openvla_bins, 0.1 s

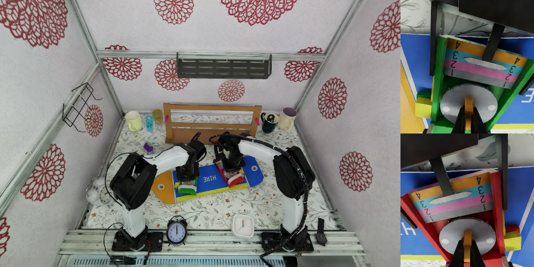R 155 189 924, -1 64 77, 98 -16 15, 8. L -59 225 891, -2 63 78, 98 -14 13, 8. Camera 876, 1 -64 -77

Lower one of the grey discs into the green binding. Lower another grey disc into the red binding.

128 128 128 129 128 128 0 128 129 129 128 128 128 0
